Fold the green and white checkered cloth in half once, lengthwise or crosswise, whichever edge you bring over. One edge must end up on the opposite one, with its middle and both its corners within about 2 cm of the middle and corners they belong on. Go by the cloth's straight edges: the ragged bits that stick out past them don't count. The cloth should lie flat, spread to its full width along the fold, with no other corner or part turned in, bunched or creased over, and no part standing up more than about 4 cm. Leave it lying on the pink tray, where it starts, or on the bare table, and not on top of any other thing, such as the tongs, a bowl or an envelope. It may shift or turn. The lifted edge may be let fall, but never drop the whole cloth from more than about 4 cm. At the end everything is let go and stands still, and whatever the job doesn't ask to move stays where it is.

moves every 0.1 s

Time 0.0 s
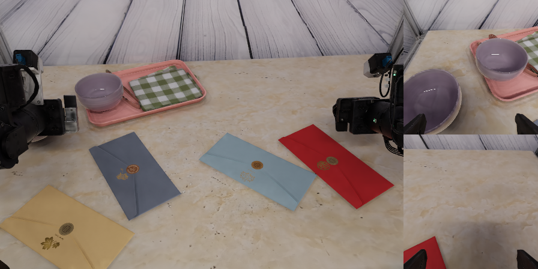C542 R580609392500548588600497502088 L422601386490542590600504509088

L510495510499504503460
L520490520499509506460
L527485529499512509460
L530480534500514511473
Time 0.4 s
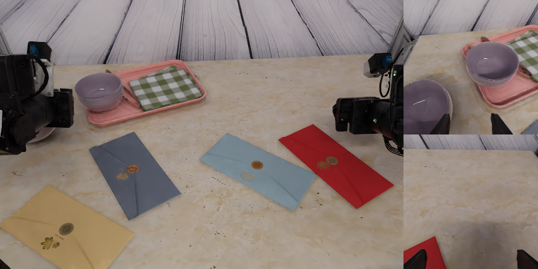C542 R580609392500548588600497502088 L426599390494543590600507503039

L531481533499515512483
L531484531498515512500
L531486530498516512500
L532487530497516512500
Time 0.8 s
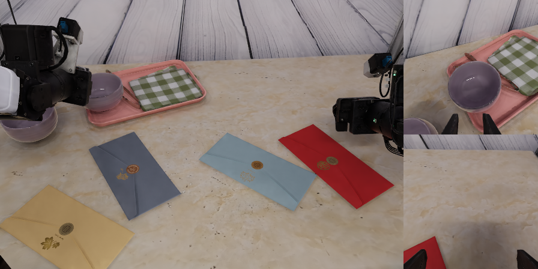C542 R580609392500548588600497502088 L436593402503544590597519487023

L530489528497516512500
L531491530497517512500
L531494531497518513500
L526497526497516512500
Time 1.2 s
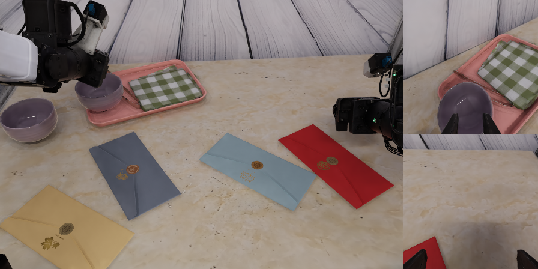C542 R580609392500548588600497502088 L443590412511547588592528474023

L526501527497517513500
L526504529497519514500
L521504524497516511500
L521508524497518511500
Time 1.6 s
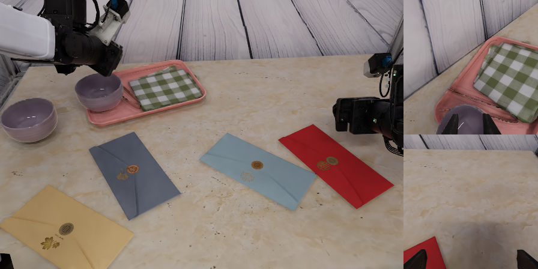C542 R580609392500548588600497502088 L450591423519552583582538458023

L523510525497520513500
L519507522498516510500
L521510523498517511500
L522512524497519512500
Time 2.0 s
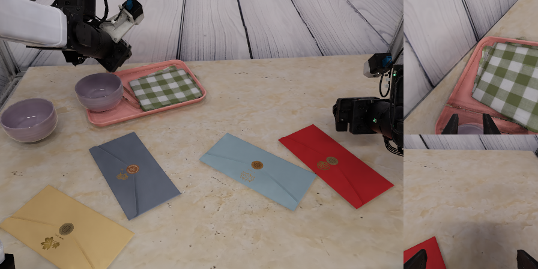C542 R580609392500548588600497502088 L454594431526556579571544445023

L520508522498516510500
L519516520497516510500
L520523519496517510500
L518521518497515508500
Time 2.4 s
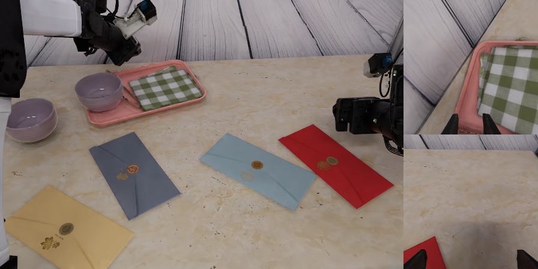C542 R580609392500548588600497502088 L458597441531560574558550436023

L517528517497514508500
L516531514496513507500
L516529518498512506500
L513521510498509504500
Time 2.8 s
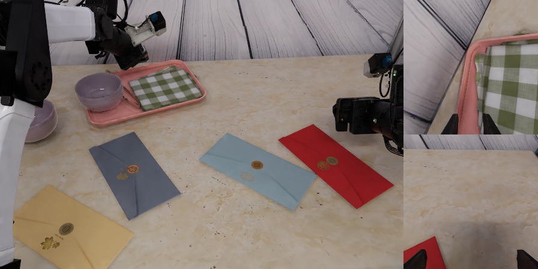C542 R580609392500548588600497502088 L461605447533563570548552430023

L511519506498508504500
L510514507498508503500
L511513510500507502500
L510516507499507502500
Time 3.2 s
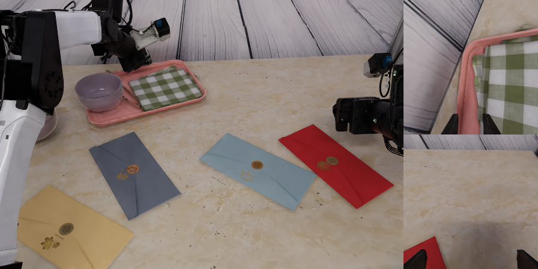C542 R580609392500548588600497502088 L462609450534565568542554427023

L509517503497506502500
L509514503498506501500
L509511503499505500500
L508510502499505500500
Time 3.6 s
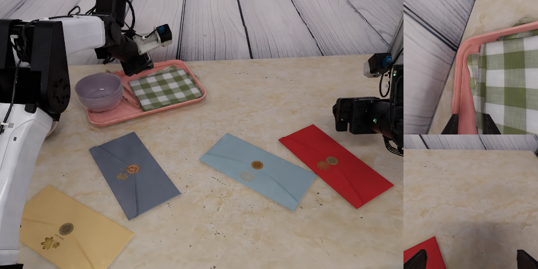C542 R580609392500548588600497502088 L463614452535567565539553425023

L508510503499505500500
L508509503499504500500
L507508500498504500500
L507506498498503500500
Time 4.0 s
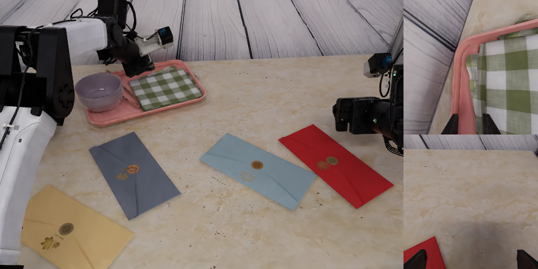C542 R580609392500548588600497502088 L463616453535567565537554424023

L507504498499503499500
L507503499499503499500
L506503499
L506503499
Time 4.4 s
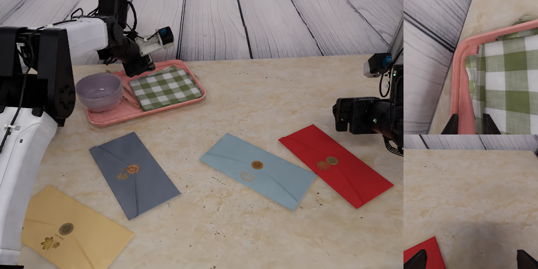C542 R580609392500548588600497502088 L464616453536568564536553423023

L505504498
L504503499
L503501500
hold
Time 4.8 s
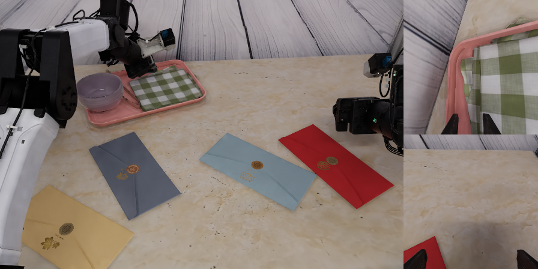C542 R580609392500548588600497502088 L465617453538568563535552422023

hold
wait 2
L500505502
L501510504499499500500
L501514505
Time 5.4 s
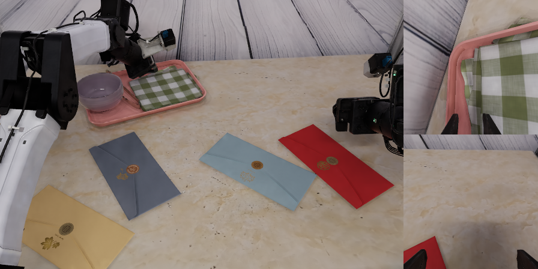C542 R580609392500548588600497502088 L465617454538568563535552422023

L501514504
L501513500
L500509500
L500507501
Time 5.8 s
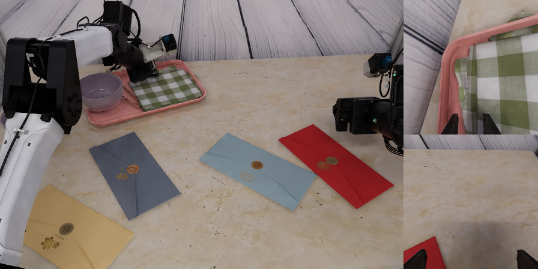C542 R580609392500548588600497502088 L466621454538569562535551422023

L499509501
L499512501
L499512501
L499511500
L499511500
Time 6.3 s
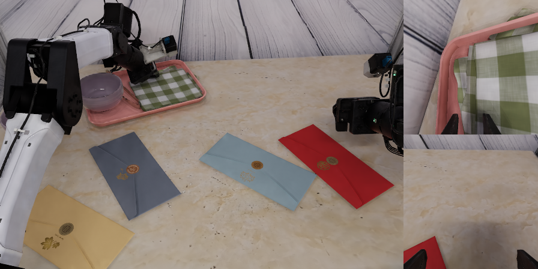C542 R580609392500548588600497502088 L466622455538568562535552422023

L499510500
L499509500
L499508500
L499507499
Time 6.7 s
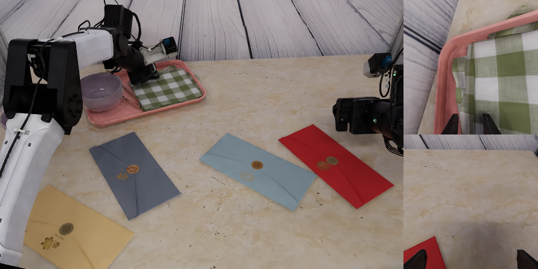C542 R580609392500548588600497502088 L466623455538568563535552422023

L499506499
L499505498
L499505497
L498505496497500500500
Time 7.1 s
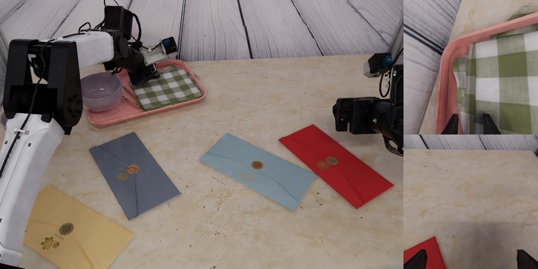C542 R580609392500548588600497502088 L466623455538567564536553423023

L498505496497500500500
L498505496497500500500
L499505496497500500500
L499505496
L499504496
L499504496
L500504496497500500478
L500504496497500500478
L500501500500500501493
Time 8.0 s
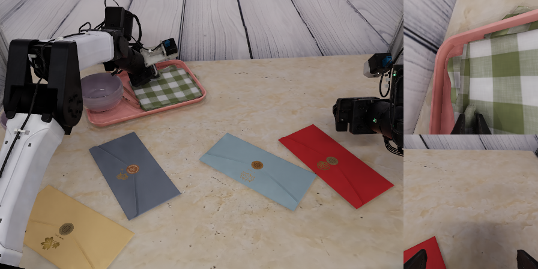C542 R580609392500548588600497502088 L466624454539568562536551422009

L500501500500500501493
L499500500500500501493
L499500501
hold
L500491500503500501493
L501481500506500502493
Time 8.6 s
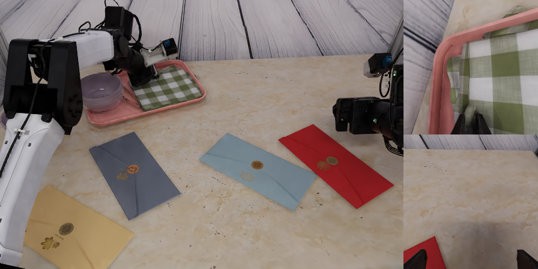C542 R580609392500548588600497502088 L466624454538569562536550421009

L503472496511500504493
L504462492516500506493
L505463496515500505493
L506463506514500503493
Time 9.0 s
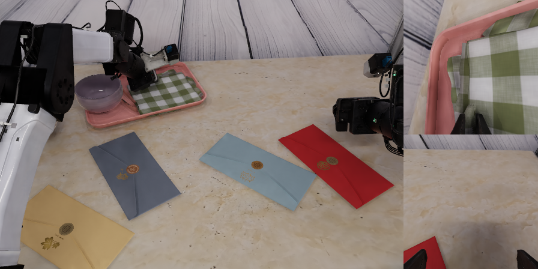C542 R580609392500548588600497502088 L466624448534570563533554423009

L505463514514501500493
L505464514513501499493
L504463513513501499493
L504464513513501499493
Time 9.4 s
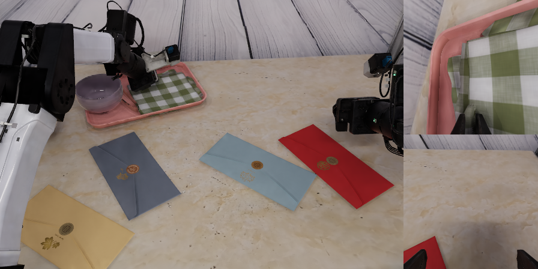C542 R580609392500548588600497502088 L466624448533570564532555423009

L504464513512501498493
L504465512511501498493
L503469511510500498493
L502477508507500498493
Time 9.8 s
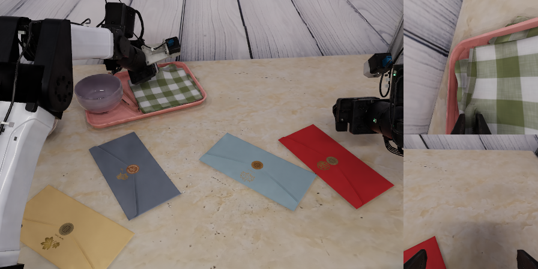C542 R580609392500548588600497502088 L467617451534564569532561428009

L501489505504500499493
hold
L500504500
L500505500
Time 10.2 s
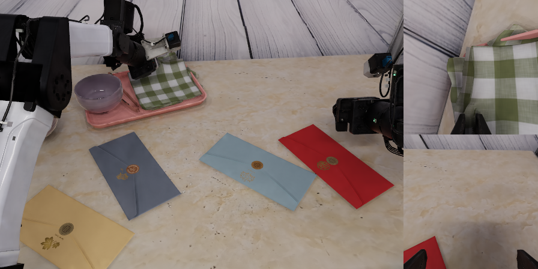C542 R580609392500548588600497502088 L467614452534561571532563430009

L500505499
L500505499
L500505500
L500504500
L500504499
L500504500
L500504500
L502494494506500503493
L504485488512500505493
L508477479518500508493
L512459479525500508493
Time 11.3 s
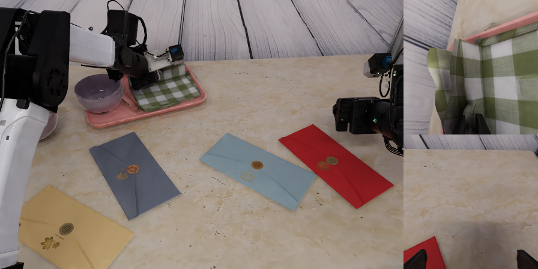C542 R580609392500548588600497502088 L469618445531561573528567432009

L513451479531500508493
L513454478533499508493
L512466476531499508493
L511475476528498507493
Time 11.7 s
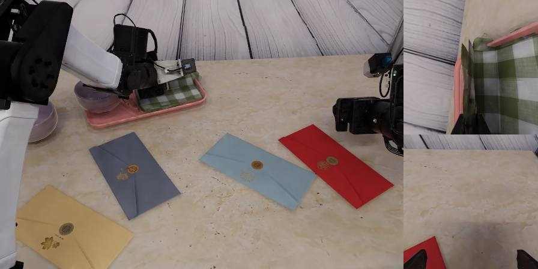C542 R580609392500548588600497502088 L475613434528546584519583448009

L506476486522498504493
L504479490519498503493
L503479492516498501493
L503485489514498501493
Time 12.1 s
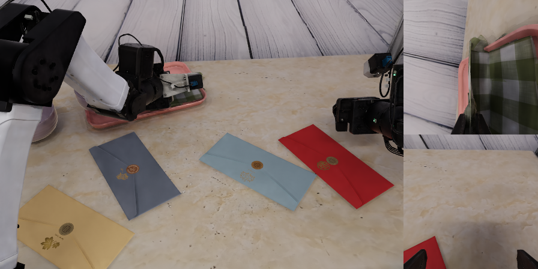C542 R580609392500548588600497502088 L478614429527537589515590459009

L503488489511499501493
L502489492509499500493
L501491495508499500493
L500494495506499500493
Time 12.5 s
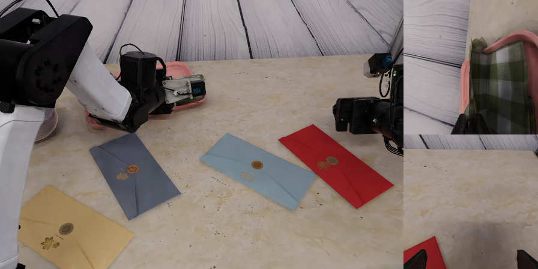C542 R580609392500548588600497502088 L479614427526531591514592465009

L501498494505499500493
L501502493503499500493
L501505493
L501506494
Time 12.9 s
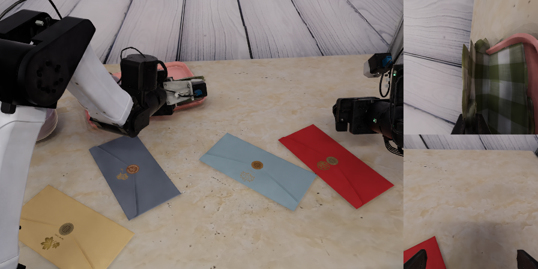C542 R580609392500548588600497502088 L479613426525529592514593467009

L500506495
L500506496
L500507496
L500508496
